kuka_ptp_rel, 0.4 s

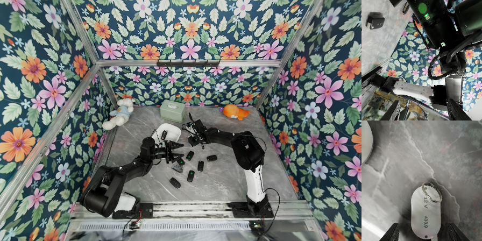R joints 35 122 81 -20 1 0, 416 -25 18, 40 26 -88, 55 -83 1, 54. L joints -22 80 25 43 57 -110, 252 56 181, 19 -97 -12, 51 0 86, 56. Camera -122 67 896, 63 -1 -78, -1 -100 0

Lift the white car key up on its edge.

R: PTP_REL {A1 -0.07, A2 0.04, A3 -0.01, A4 0.02, A5 -0.20, A6 -0.33}
R: GRIP(14.0)
L: PTP_REL {A1 0.01, A2 0.04, A3 0.01, A4 -0.03, A5 -0.03, A6 -0.14}
L: GRIP(57.2)
